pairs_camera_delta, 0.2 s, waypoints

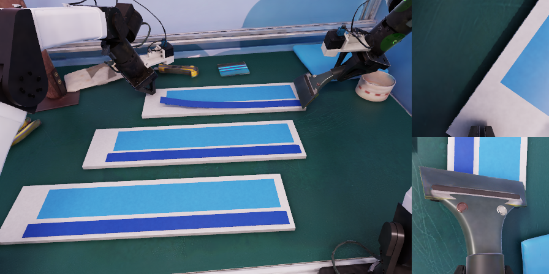R 335 -161 652, -37 46 80, -6 -88 48, 29. L -157 -135 755, 29 44 85, 60 61 -52, 6. Camera 462, -3 -70 -71

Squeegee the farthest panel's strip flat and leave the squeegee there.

R: position x=+1 y=+14 z=+14 rotation rx=-0.1 ry=+3.5 rz=-1.5 grip=-7 | L: position x=-2 y=+11 z=+3 rotation rx=-1.7 ry=-0.8 rz=+0.9 grip=-1
